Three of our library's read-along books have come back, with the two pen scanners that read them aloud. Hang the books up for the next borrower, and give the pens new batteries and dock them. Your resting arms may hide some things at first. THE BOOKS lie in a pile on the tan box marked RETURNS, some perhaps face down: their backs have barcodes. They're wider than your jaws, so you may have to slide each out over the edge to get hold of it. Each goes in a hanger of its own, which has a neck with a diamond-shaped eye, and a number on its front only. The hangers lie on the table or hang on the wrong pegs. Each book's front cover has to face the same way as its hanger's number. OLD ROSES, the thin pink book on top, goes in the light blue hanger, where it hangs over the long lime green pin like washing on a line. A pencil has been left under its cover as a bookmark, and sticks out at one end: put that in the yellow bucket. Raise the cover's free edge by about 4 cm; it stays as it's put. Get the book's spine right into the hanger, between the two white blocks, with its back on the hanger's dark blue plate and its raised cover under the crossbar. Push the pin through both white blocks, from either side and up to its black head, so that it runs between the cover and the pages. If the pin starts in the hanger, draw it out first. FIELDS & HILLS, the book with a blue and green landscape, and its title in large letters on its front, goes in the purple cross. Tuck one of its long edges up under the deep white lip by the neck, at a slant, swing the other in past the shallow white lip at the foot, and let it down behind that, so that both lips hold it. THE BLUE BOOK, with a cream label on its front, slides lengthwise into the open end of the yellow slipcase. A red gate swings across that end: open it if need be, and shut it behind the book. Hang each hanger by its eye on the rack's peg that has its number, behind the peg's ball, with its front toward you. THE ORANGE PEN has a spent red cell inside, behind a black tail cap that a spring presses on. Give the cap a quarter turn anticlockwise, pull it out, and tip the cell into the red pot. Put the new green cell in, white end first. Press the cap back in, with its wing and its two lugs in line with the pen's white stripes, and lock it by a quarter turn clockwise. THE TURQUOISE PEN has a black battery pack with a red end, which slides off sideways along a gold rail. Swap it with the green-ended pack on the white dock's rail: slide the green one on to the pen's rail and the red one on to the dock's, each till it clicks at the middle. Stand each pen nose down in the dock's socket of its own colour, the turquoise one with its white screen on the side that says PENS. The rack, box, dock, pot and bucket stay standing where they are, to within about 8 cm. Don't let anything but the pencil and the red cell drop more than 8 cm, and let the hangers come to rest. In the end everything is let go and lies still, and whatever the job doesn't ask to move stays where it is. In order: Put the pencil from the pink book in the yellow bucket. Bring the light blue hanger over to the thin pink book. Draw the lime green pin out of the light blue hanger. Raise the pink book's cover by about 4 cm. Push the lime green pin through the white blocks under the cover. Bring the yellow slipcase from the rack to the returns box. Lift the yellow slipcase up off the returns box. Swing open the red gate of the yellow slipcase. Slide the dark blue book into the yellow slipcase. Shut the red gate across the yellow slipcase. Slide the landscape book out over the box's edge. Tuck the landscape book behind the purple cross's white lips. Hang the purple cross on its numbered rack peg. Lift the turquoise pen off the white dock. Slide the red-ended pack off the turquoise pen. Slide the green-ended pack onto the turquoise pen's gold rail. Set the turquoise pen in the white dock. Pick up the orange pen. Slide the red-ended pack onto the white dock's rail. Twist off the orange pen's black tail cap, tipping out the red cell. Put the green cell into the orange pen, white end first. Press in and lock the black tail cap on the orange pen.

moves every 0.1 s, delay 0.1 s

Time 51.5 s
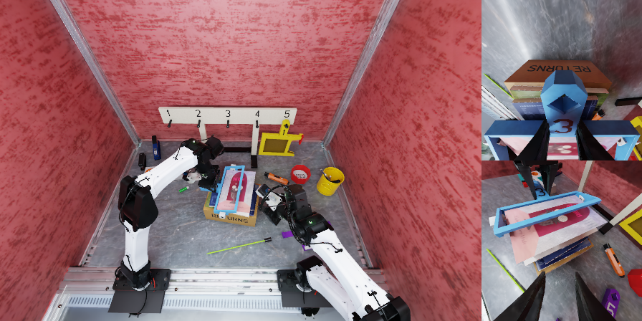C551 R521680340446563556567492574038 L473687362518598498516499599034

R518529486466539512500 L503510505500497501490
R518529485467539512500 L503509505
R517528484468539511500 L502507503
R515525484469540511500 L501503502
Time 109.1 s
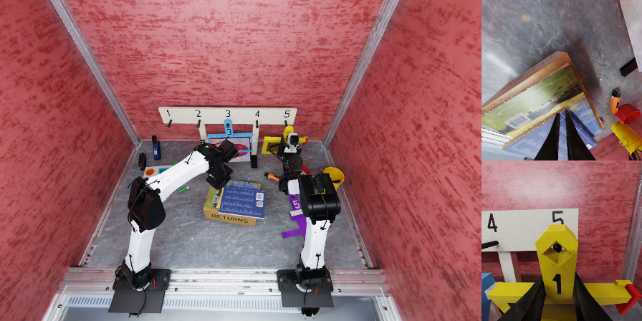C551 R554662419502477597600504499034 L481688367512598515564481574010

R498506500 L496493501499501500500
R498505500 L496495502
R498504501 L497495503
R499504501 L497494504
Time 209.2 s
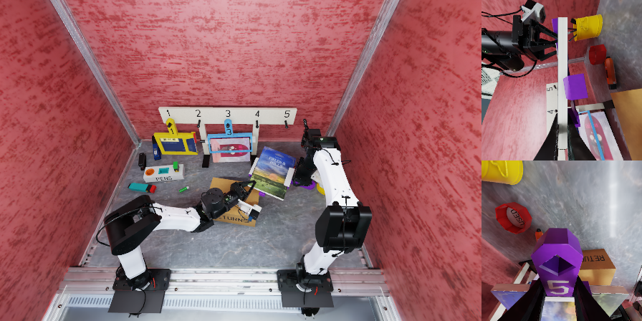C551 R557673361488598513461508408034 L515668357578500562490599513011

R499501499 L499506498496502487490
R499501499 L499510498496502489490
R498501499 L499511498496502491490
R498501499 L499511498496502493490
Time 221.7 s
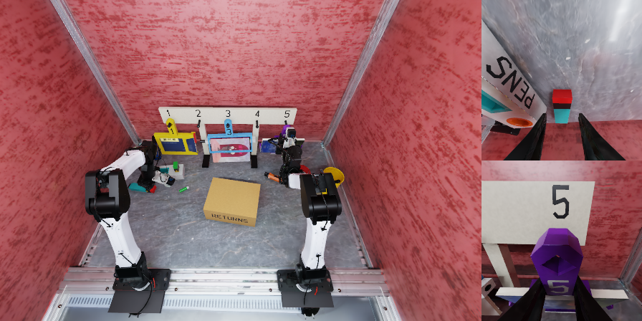C551 R553665426500493600600500500034 L391709379475597503487500401048

R499519508481501500490
R499520505478501500490
R499517503478500501490
R499514501478500501490
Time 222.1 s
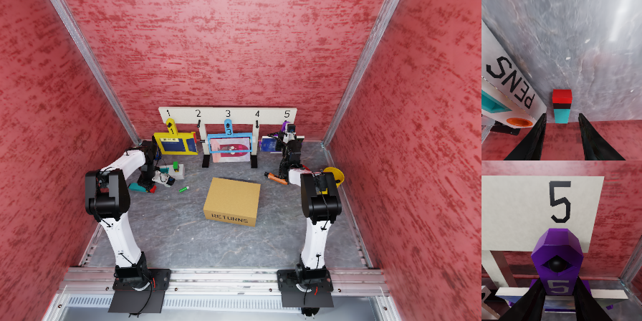C551 R553665429501500600600500499034 L391709379475597503487500401048

R499510502481500501490
R499504503485500501490
R499503501489500501490
R499503498492500501490
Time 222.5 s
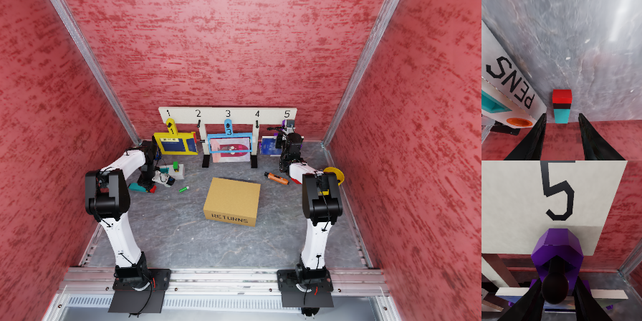C551 R553666432501513599600500499034 L391709379475597503487500401048

R499502496494500501490
R499501496495500501490
R499502496495500501490
R499502495495500501490
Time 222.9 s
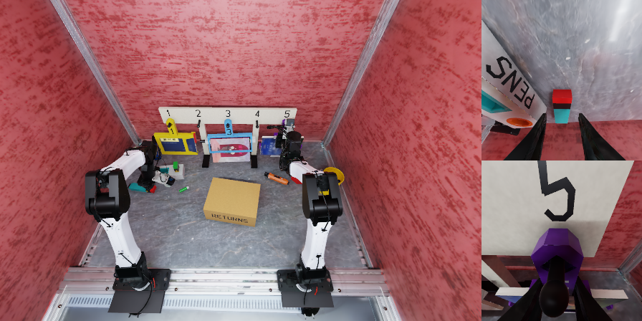C551 R553666432501515599600500499034 L391709379475597503487500401048

R499501495496500501490
R499502496496500500490
R499501497
R499501498
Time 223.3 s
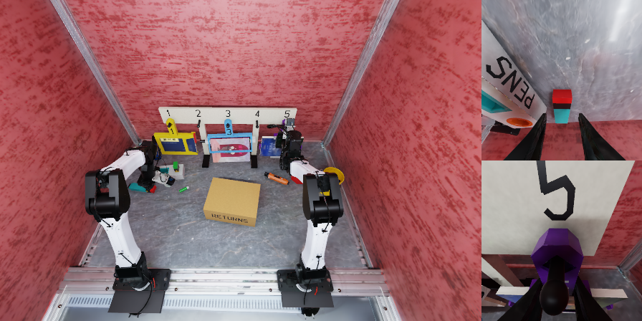C551 R553666432501519598600501499034 L391709379475597503487500401048

R499501498
hold
hold
hold
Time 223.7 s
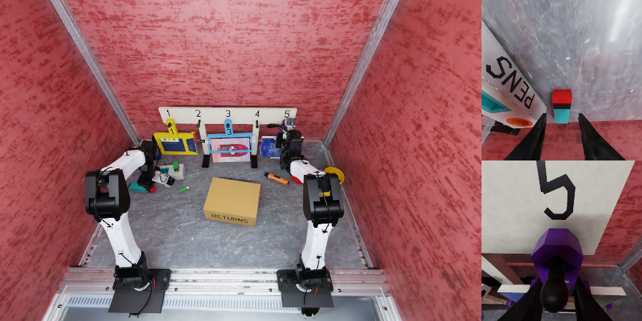C551 R553666431501520598600501499034 L391709379475597503487500401048

hold
R500500500500500500522 L498510504501500500500
R500500501500500500522 L496520508502501499500
R500500501500500500520 L495529507
R500504501 L495535505500502498500
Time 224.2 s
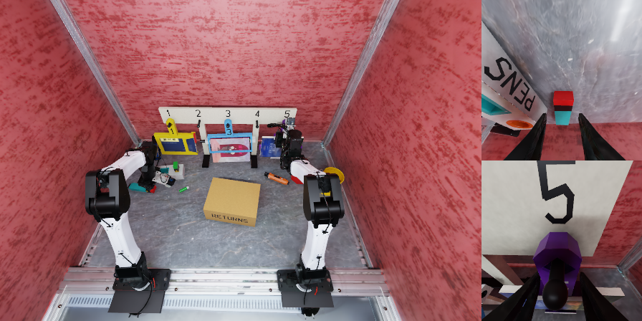C551 R553665431501519598600501499054 L391711380475597505487502401048

R500507502 L495530501498501498500
R500508502 L495521500
R500505487 L497511501
R500502472 L499507501
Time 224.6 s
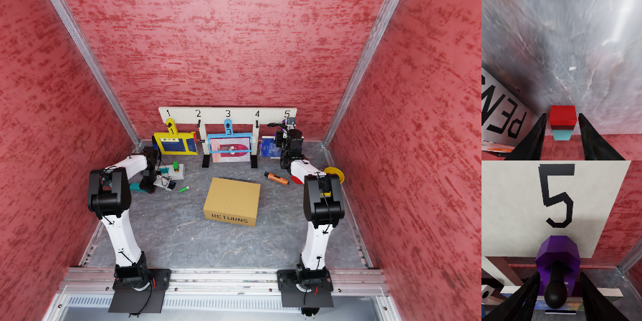C551 R553664431501519598600501499054 L389718379476597504487501401048

R500501469 L500506501
R500495465 L500505500
R500494464 L500506499
R499502466 L500505499
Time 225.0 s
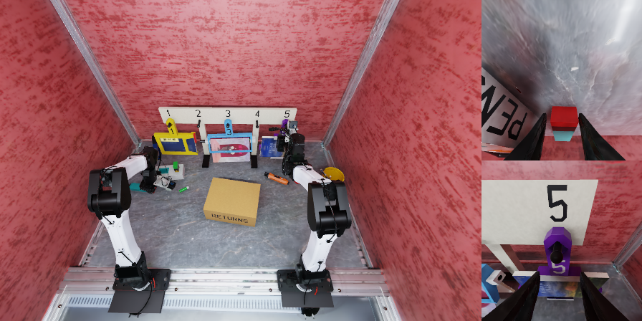C551 R553662421500519598600501499054 L389719380476597504487501401048

R499505479 L499505499
R499507492 L499505499
R500512498 L500504500498500500460
R500514498497501500500 L501502500499500500460
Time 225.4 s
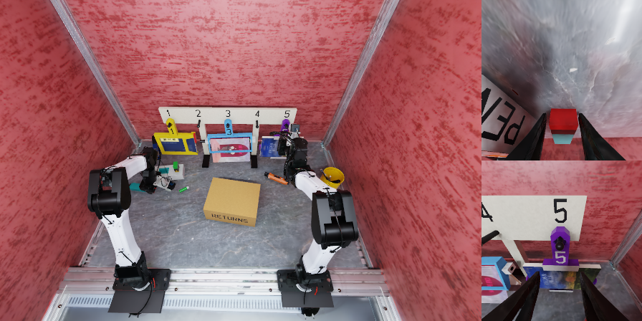C551 R553659415500517599600501500054 L389720379477597504486501401041

R500515498497501500500 L500500500499500500468
R500515498497501500500 L501500500499500500468
R500513499497501500500 L501500500499500500468
R501508500 L501500500
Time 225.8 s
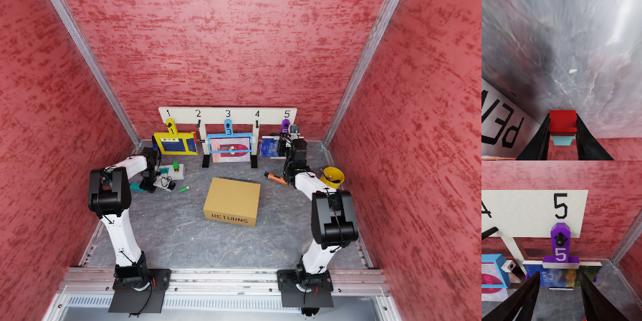C551 R553661414500518598600501500054 L389720379477597503486500401033

R501505501
R501505501 L501492497
R500505501 L501484495498500500490
R500505501 L501484495
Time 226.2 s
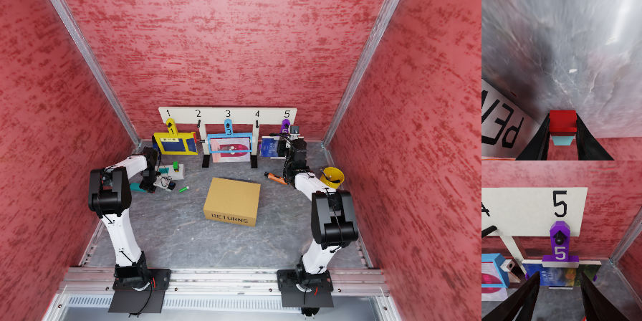C551 R553661414501518598600501499054 L389720379477597502486499401033

R500505501 L501479497
R500505501 L500477499
R500505501 L500475501
R500503500 L499478502
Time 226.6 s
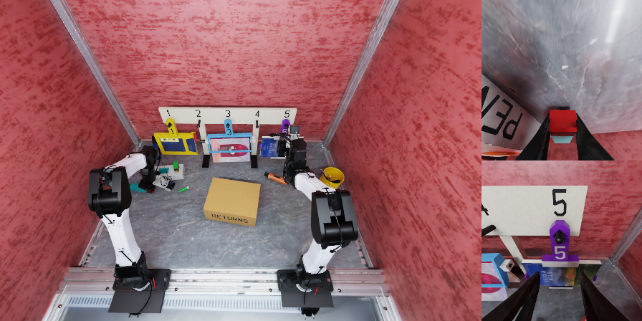C551 R553662414501519598600501499054 L389717378478597499486496401033

L500478502503500501490
L500478502504500501490
L500476503504500501490
L499473505505500501490
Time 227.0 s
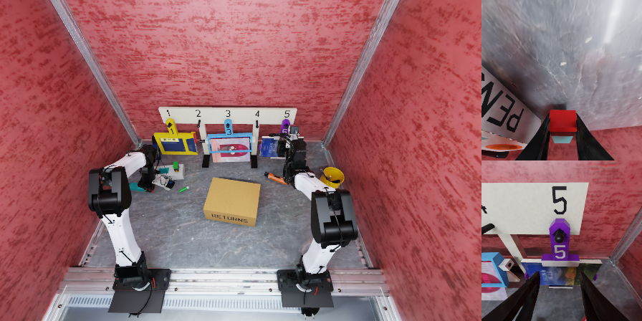C551 R553663414501519598600501499054 L389716378478597498486495401033

L498471506506500501490
L499473505506500501490
L499476503506500501490
L500477504506500501490
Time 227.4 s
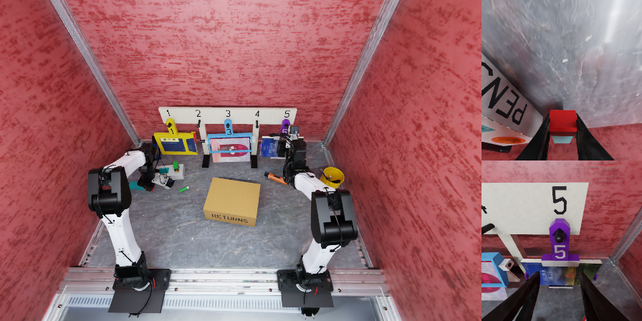C551 R553663414501519598600501499054 L389714378478597498487495401033

L499477504506500501490
L499478504505500501490
L499479504505500501490
L500481504505500501490
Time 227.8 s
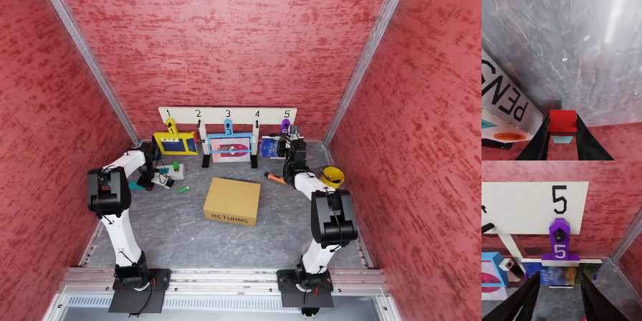C551 R553663414501519598600501499054 L389713378478597499487496401033

L499487503504500501490
L499495501
hold
L500503500
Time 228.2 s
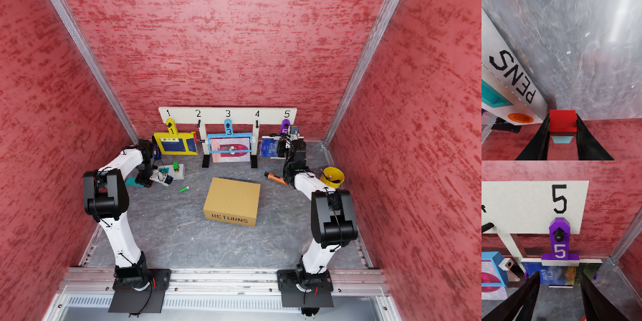C551 R553663414501520598600501499054 L389708379477597503487500401033

L500503500
L500503500
L500503499
L500503500
L500503500
L500503500
L500503500
L500502500
L500502499
L500502500
L500502500
L500502500
L500502500
L500502500
L500502500
R487497487502499495515 L523498487495482491490
R474495473503497490515 L546493475491463482490
R462492462505495486509 L560484473490452478490
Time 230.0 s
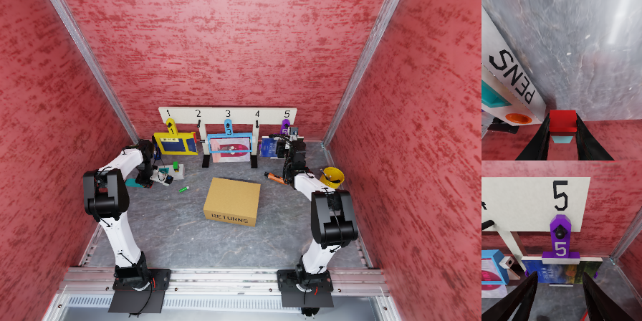C551 R551665412500521598600500500064 L391708378480598501494500400033

R459482460508494485500 L567476474490448477490
R463478461510495486500 L566472477490448478490
R466482461510496486500 L564471479488447479490
R467486460509496486500 L563469482487448479490
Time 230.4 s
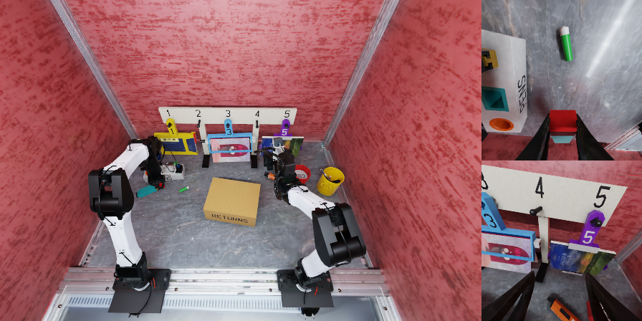C551 R536665398492519598599487511069 L409702374502600492536491407033

R466488460509496486500 L563465485486448480490
R467487460509495486500 L563462487485449480490
R468487460509495487500 L563460488484449480490
R469488459509495487500 L562456490483450479490
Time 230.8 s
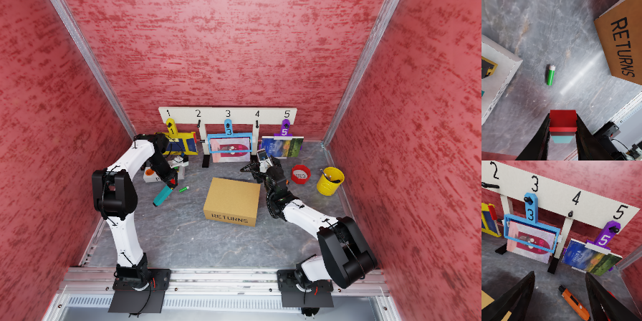C551 R522664383484516597594473520069 L426695372524596488571474435033

R469489459510495487500 L562452491482450479490
R469490458510495487500 L561446494482451478490
R470491459509495487500 L561441496482452478490
R471490458509495488500 L560440499482455478490
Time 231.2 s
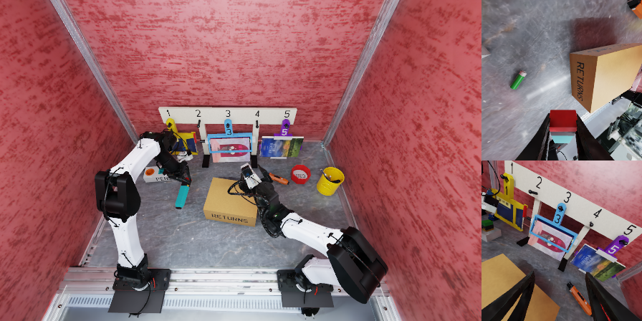C551 R508663368474512596587460529069 L443687371545588488586453478033

R472490458509494489500 L558440502483458479490
R472492457509494488500 L556441501483461479490
R472492458509494488500 L554441499483464480490
R466492456510491489500 L538451499488474484490
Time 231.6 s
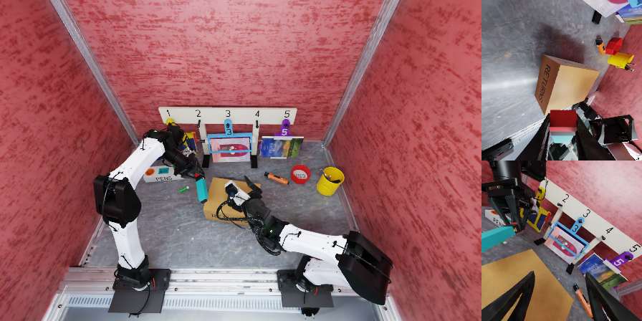C551 R495663352462510592577448537069 L460675370561579494578441521033

R460492455510488490500 L522463500493484488490
R465493481508491494500 L510474502498491491490
R471496509505495497500 L505478502501495493490
R478495532503501500500 L504479501502497494490
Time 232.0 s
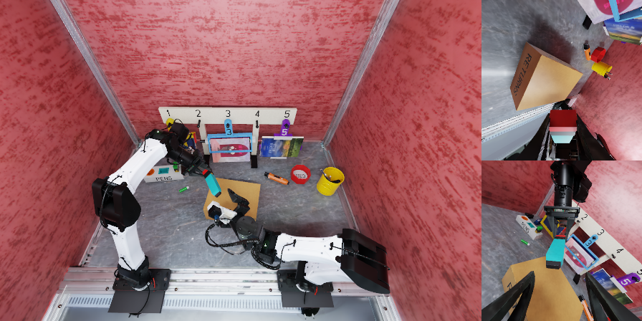C551 R482663339449509586564437544069 L467670370567574497569439539033

R478488538503501503500 L503480500503498494490
R478485538504501504500 L503482500504499495490
R478487537504501503500 L502485500504500497490
R483488526503500503500 L500492500
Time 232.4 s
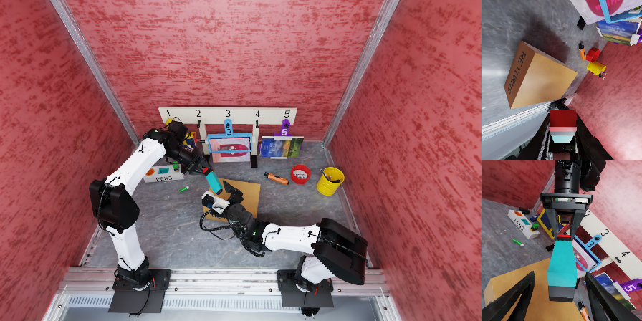C551 R477665351453510587564436542069 L468666370570571500566436540033

R489488514503499503500
R493487506503499503500 L499503501
R495488504503499503500 L499503500
R496488505503500503500 L500503500
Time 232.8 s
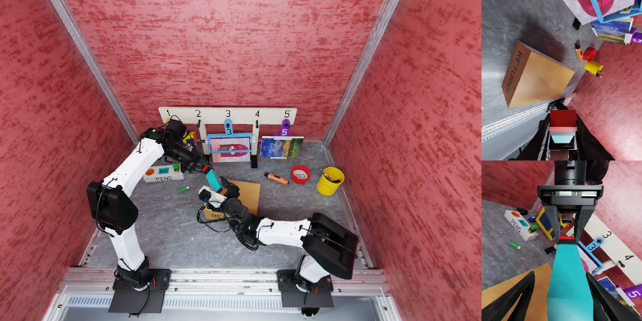C551 R475665354452510587564436542069 L468664370571571501565434539033

R496488505503500503500 L500503500
R496490505502500503500 L500503500
R498494503 L500503500
R499499501 L500503500
